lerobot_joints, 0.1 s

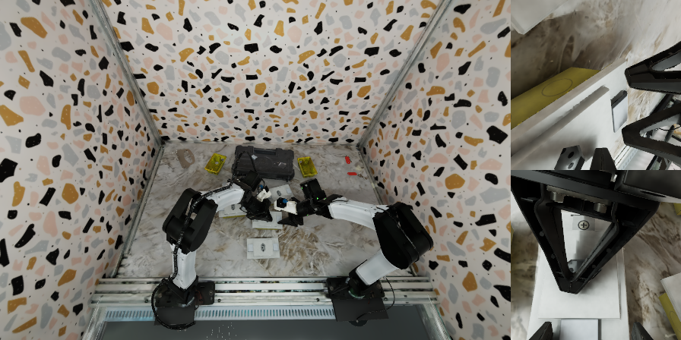R joints 27 93 46 -11 -38 -49, 267 -53 68, 9 73 -68, 100 -8 4, 56. L joints -35 111 70 -35 43 -26, 256 -10 67, -23 -67 -71, -15 -69 70, 0. Camera -114 93 882, 61 -5 -79, -4 -100 3
{"right_j1.pos": 26.9, "right_j2.pos": 93.5, "right_j3.pos": 45.6, "right_j4.pos": -11.0, "right_j5.pos": -37.9, "right_j6.pos": -48.7, "right_grip.pos": 59, "left_j1.pos": -34.8, "left_j2.pos": 110.6, "left_j3.pos": 70.1, "left_j4.pos": -34.7, "left_j5.pos": 43.0, "left_j6.pos": -25.9, "left_grip.pos": 0}

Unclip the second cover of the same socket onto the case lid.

{"right_j1.pos": 26.9, "right_j2.pos": 94.9, "right_j3.pos": 44.4, "right_j4.pos": -12.0, "right_j5.pos": -37.7, "right_j6.pos": -48.1, "right_grip.pos": 59, "left_j1.pos": -34.7, "left_j2.pos": 113.0, "left_j3.pos": 68.4, "left_j4.pos": -36.0, "left_j5.pos": 38.4, "left_j6.pos": -25.4, "left_grip.pos": 0}
